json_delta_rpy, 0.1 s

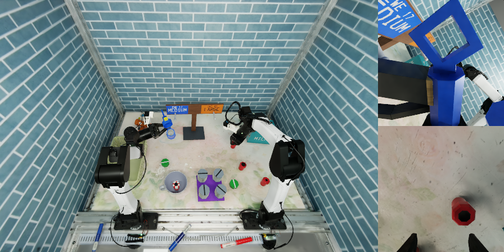R 405 -219 114, 16 19 -97, 75 -66 0, 54. L 400 171 251, 38 -92 12, -45 -7 89, 23. Camera -128 61 883, 64 -1 -77, 0 -100 1

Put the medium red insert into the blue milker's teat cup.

{"right": {"position": {"x": 1.4, "y": -3.4, "z": -1.5}, "grip": 0.58}, "left": {"grip": 0.00}}
